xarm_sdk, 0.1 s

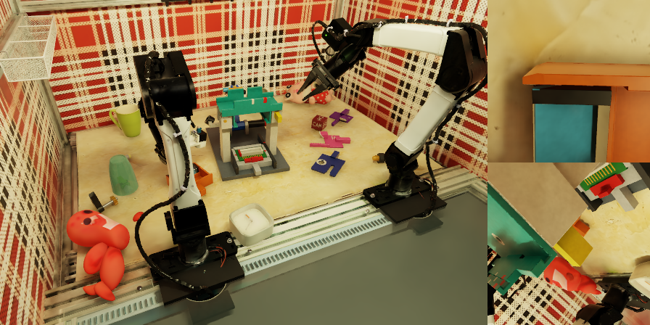R 250 -115 246, 16 74 -65, -70 -38 -60, 17. L 304 255 35, 7 -24 -97, -95 -31 0, 30. Camera -517 394 640, 75 -32 -58, -39 -92 0
right.set_servo_cartesian([249.8, -115.0, 245.7, -137.4, 27.5, -38.6])
right.set_gripper_position(154)
left.set_servo_cartesian([303.9, 254.7, 35.1, 179.7, -14.4, -71.6])
left.set_gripper_position(276)

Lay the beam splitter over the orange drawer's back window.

right.set_servo_cartesian([249.7, -114.9, 245.8, -137.3, 27.5, -38.5])
right.set_gripper_position(147)
left.set_servo_cartesian([308.2, 269.6, 37.1, 180.4, -14.3, -81.6])
left.set_gripper_position(245)
